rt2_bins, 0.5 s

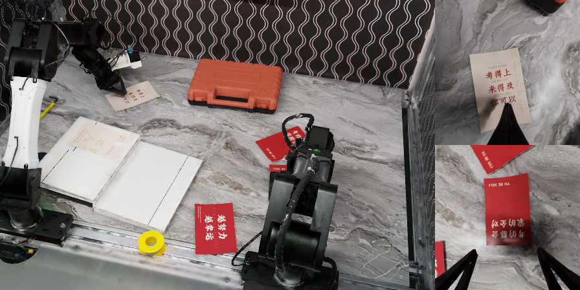R 200 -286 47, 43 16 -89, 19 -98 -8, 93. L 493 264 38, 21 -44 -88, -83 -55 7, 0. Camera -569 -286 938, 70 17 -70, 23 -97 0

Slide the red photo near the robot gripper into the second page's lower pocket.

0 129 127 127 128 126 127 1 129 127 126 128 129 128 255
